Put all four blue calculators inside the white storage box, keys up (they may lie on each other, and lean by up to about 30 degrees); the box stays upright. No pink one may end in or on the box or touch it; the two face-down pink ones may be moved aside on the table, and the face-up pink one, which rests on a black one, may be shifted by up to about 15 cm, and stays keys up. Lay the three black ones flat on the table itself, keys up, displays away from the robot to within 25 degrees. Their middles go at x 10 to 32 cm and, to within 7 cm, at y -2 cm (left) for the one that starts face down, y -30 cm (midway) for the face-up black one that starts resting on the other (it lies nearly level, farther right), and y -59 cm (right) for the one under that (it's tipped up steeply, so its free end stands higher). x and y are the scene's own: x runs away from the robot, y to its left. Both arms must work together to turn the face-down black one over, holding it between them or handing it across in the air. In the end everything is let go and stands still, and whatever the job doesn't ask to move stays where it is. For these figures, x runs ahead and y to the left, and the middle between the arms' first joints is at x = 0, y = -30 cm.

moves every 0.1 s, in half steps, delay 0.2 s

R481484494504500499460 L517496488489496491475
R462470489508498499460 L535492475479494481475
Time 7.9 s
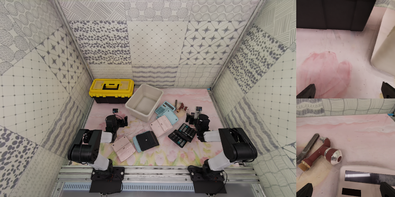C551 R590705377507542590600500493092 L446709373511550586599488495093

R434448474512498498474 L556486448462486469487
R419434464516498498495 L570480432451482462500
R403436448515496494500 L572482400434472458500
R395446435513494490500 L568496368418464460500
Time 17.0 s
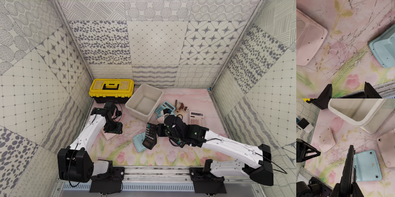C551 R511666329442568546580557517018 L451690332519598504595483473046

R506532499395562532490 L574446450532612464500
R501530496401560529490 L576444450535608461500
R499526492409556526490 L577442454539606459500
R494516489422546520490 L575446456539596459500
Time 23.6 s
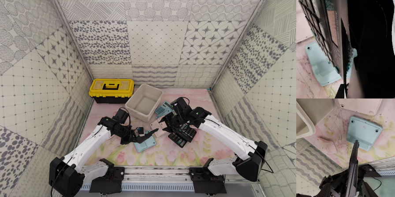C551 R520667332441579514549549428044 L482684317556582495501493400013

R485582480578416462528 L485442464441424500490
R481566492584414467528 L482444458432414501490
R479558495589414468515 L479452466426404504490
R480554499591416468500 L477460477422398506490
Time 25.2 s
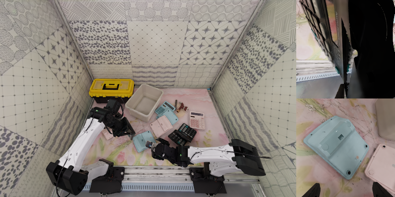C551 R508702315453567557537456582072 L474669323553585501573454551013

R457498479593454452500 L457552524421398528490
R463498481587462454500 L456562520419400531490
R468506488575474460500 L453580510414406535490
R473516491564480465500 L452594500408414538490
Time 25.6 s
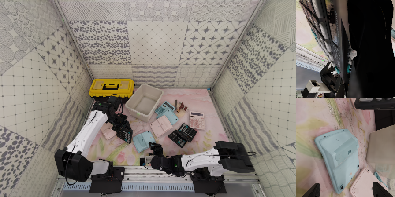C551 R500703310448551568499419559072 L471674330549587495541483590013

R484514498543488476500 L452604486408426540490
R494506501527494488500 L452608470410436540490
R500498502514498496500 L454598458422450536490
R504506499508500497500 L458590453432460533490
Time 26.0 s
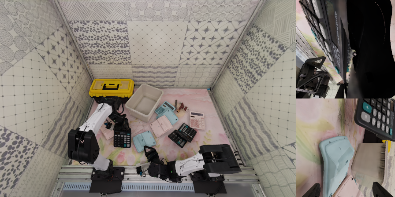C551 R495705308447540575479408534072 L466688334544587478503523597013

R508514497505500495500 L466558458451474527490
R508516497 L473532461465484523490
R508516497 L477512463474492517490
R506514499 L479508460476494517490
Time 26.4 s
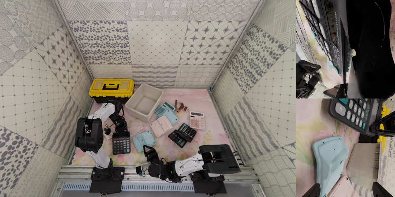C551 R495703309447536577479407530072 L463700333542584465484545588013

R502506500 L479508460476496515490
L479508460476496515490
L481506460477496513490
L485502466481498511490
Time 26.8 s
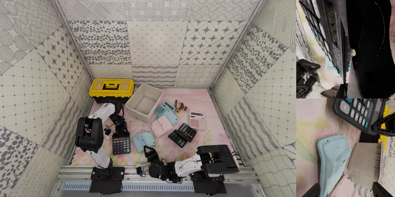C551 R496705309447536577477407529072 L463701333540584464481546587013

L490498473485498506490
L496496482490500503490
L499496490494500501490
L499498496
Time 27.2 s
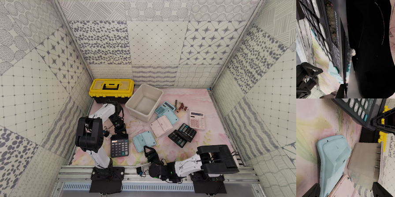C551 R496705309447536577477407529072 L461701329537583459478551583013

hold
hold
hold
hold
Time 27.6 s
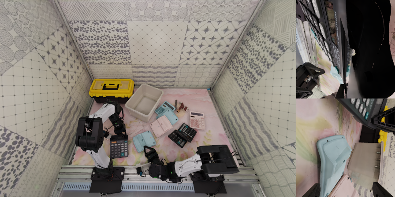C551 R496705309447536577477407529072 L461701328536583457477553582013

R497514506500502500500 L502516500
R492526513500506500500 L502530498504498499490
R484536520500510500500 L502540498
R479532527499512504500 L503542508508496499490
R474516530499514510500 L493544525514496502514
R474506530500514512500 L483548537519496506506
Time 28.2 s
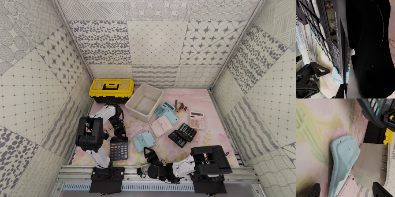C551 R496712309450539577473408528072 L460704325536582455477555580013

R483508524499508508500 L477548541519498510507
R488510520497504504500 L475546542522500511500
R487510528 L484534532517502508512
R482510535 L491522523517502506512
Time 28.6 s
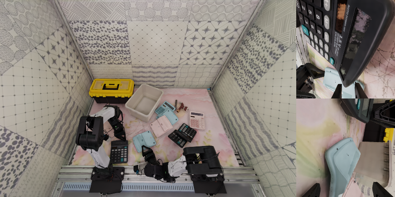C551 R492713312452535580479406529072 L458710327535584458474552581020

R479510537 L484502532514502502506
R476508535497498494500 L475484542512500502500
R481508525497496494500 L479454541512502500500
R484510516499496494500 L488430530510504501500
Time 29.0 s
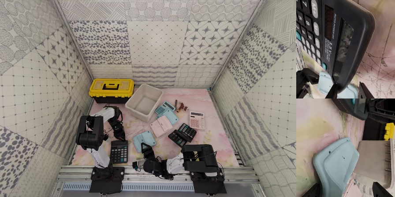C551 R490713317453535581482406530072 L456712329533585460472550582032

R489506509499496494460 L498418514517524494500
R491504505497496494460 L503410508526540486500
R491496507498498496460 L507418509544566478500
R491488509498498500467 L509430511555584473500
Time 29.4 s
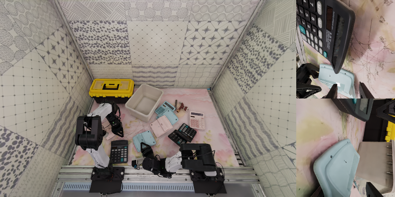C551 R489714318454536581480407530044 L454703333533586462474547584032

R491486507498498500468 L511446511561598470514
R491484507498498500468 L512454513565604469514
R491482507 L512456517569608471508
R491480507 L513456521571612471500
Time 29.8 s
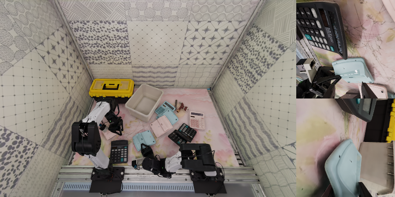C551 R489714318454536581479407530033 L455693333533589469510530595041

R491454507 L513454523573614472500
R491428507 L511454523573614474500
R495392511490500513490 L513456523574614478500
R496364513482502529490 L513454523576616480500
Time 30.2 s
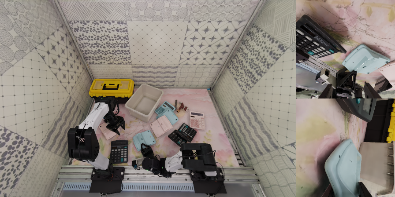C551 R490713318454538580478407530033 L456688332533591476557501582045

R507342491460494552470 L515454524576616482500
R518334467444486568470 L516454526577616484500
R558360450428478570470 L517454526577616484500
R596398445419472561490 L518454528579618486500
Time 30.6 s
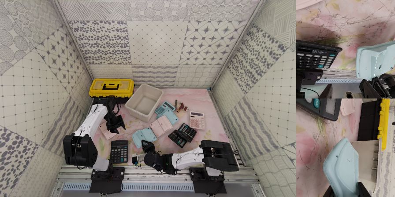C551 R491694318447539576490409540031 L457683332533593484588476540045

R599454473413486558490 L521452525579618486500
R576482496407498562490 L525452525579618486500
R532496510402508567490 L532450526579618484500
R504490516401510573490 L536450526578618482500
